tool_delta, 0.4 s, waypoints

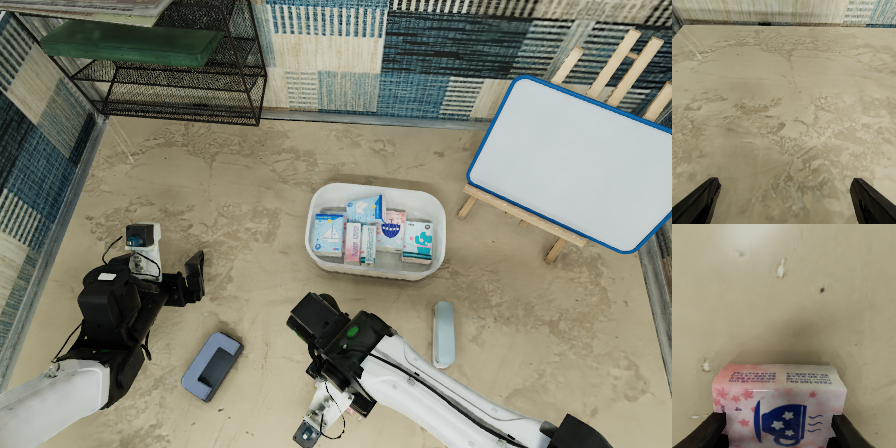R 7 742 62, -9 99 -9, -81 -2 58, 63. L -292 704 269, 7 51 86, 100 0 -8, 93. Camera 762, -1 91 42, 100 1 0

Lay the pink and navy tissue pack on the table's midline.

R501497499501500500459 L500500500
